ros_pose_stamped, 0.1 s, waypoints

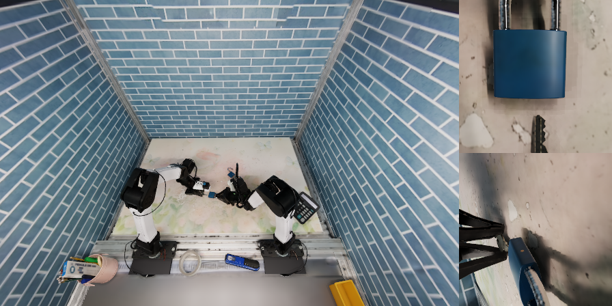R 263 6 26, 23 84 -49, -14 -47 -87, 16. L 292 112 14, -13 -49 -86, -96 26 -1, 24. Camera -139 -59 903, 64 0 -77, -1 -100 -1
right_pose: {position: {x: 0.2632, y: 0.0061, z: 0.0261}, orientation: {x: -0.854, y: 0.123, z: -0.065, w: 0.501}}
right_gripper: {position: 0.0156}
left_pose: {position: {x: 0.2924, y: 0.1115, z: 0.0141}, orientation: {x: 0.584, y: -0.767, z: 0.163, w: 0.208}}
left_gripper: {position: 0.0242}

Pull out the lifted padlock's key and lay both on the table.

right_pose: {position: {x: 0.2628, y: 0.0040, z: 0.0292}, orientation: {x: -0.853, y: 0.126, z: -0.066, w: 0.502}}
right_gripper: {position: 0.0389}
left_pose: {position: {x: 0.2933, y: 0.1150, z: 0.0175}, orientation: {x: 0.587, y: -0.767, z: 0.155, w: 0.208}}
left_gripper: {position: 0.0347}
